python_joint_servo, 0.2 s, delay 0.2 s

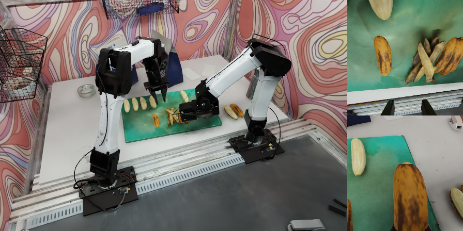R joints 71 90 44 -58 56 96, 194 -171 80, 73 -40 -55, -38 -91 16, 24. L joints -41 121 110 -85 13 -37, 263 25 113, -24 -11 -96, -3 -99 12, 31. Camera -475 210 709, 70 -23 -67, -32 -95 -1
right.servo_j([1.238, 1.563, 0.761, -1.016, 0.977, 1.675])
right.gripper.move(0.024)
left.servo_j([-0.714, 2.111, 1.915, -1.487, 0.235, -0.649])
left.gripper.move(0.031)

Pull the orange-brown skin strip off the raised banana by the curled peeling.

right.servo_j([1.290, 1.543, 0.675, -0.695, 1.130, 1.233])
right.gripper.move(0.023)
left.servo_j([-0.741, 2.124, 2.042, -1.382, 0.407, -0.777])
